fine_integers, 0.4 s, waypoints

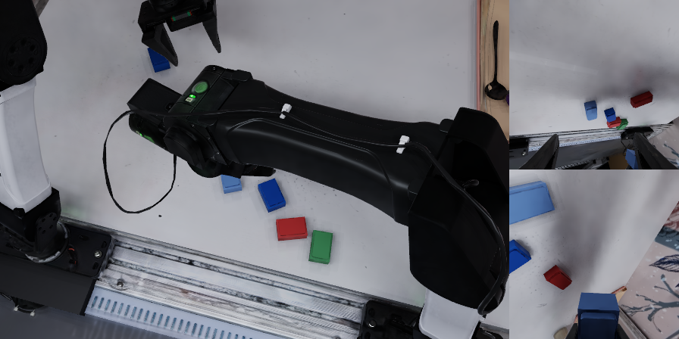R 215 -9 163, 65 -23 -73, 76 25 60, 31. L 331 144 148, -20 -35 -92, 39 -89 25, 68. Camera -97 -71 720, 40 11 -91, 25 -97 -1
21545,-936,16254,15529,18437,3389,3090,33145,14372,14814,27558,5129,-3807,6819

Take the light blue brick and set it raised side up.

22907,-61,14544,18026,17973,2857,1660,36226,19530,11979,29018,6834,-2338,5196
